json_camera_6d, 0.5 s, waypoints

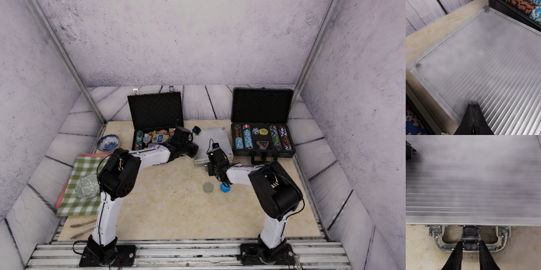R 65 152 972, -11 0 99, 99 -13 10, 18. L -35 60 1015, 48 -3 88, 77 49 -41, 0. Camera 884, 0 -65 -76
{"right": {"position": [0.065, 0.152, 0.972], "rotation": [-0.124, -0.992, -0.016, 0.987, -0.125, 0.104], "gripper": 0.018}, "left": {"position": [-0.035, 0.060, 1.015], "rotation": [0.418, -0.872, -0.256, 0.772, 0.490, -0.406], "gripper": 0.000}}

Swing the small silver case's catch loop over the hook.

{"right": {"position": [0.063, 0.140, 0.977], "rotation": [-0.124, -0.992, -0.021, 0.987, -0.125, 0.104], "gripper": 0.017}, "left": {"position": [-0.041, 0.086, 1.028], "rotation": [0.452, -0.874, -0.181, 0.771, 0.484, -0.413], "gripper": 0.000}}
